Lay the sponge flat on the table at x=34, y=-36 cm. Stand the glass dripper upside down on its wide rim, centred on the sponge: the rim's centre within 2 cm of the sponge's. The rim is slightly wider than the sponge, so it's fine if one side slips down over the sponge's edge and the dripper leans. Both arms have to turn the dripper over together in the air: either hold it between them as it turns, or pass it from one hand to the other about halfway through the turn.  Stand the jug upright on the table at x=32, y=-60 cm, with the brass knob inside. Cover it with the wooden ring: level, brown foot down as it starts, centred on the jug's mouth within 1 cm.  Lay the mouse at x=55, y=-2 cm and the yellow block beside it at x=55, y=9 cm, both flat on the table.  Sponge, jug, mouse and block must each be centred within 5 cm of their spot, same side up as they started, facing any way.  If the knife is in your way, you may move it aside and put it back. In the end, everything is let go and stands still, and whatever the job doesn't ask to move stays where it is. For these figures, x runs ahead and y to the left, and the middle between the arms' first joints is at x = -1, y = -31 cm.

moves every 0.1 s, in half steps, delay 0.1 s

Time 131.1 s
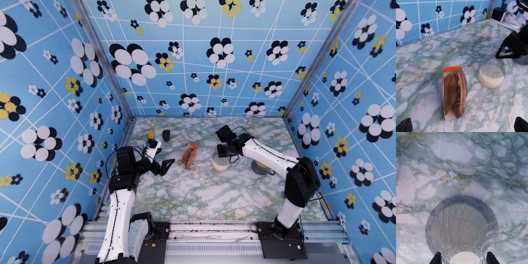C552 R537693368493591542599500516037 L466661346567537564572485433092

R506500495
R503498497
hold
hold
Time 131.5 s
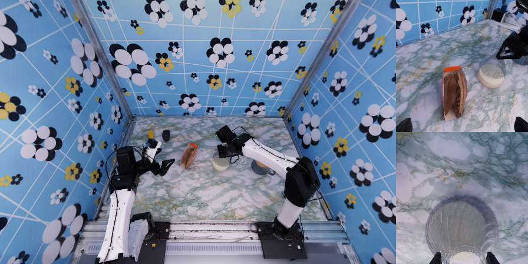C552 R538693367494591541599499516037 L466661346567537564572485433092

hold
R498496501
R498496501
R498496501
R498496501
R498496501
R498496501
R498496501
R498496501
R499496503
R499496503
R496500495
R491502489
R491506491
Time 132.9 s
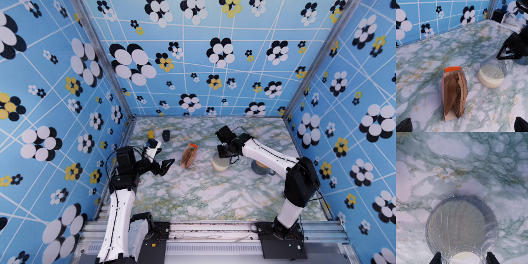C552 R537693367494591541599499516037 L466661346567537564572486432092

R497508493
R503512497
R504516498
R503516501
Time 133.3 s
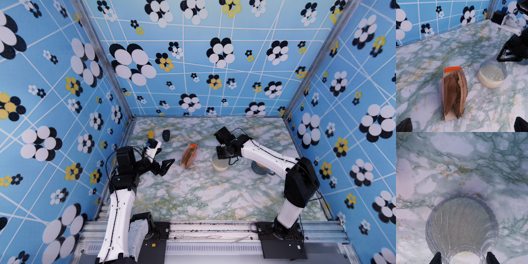C552 R536694366494591540599499516037 L466661346567537564572486432092

R503516501
R501518502
R503520501
R503520501
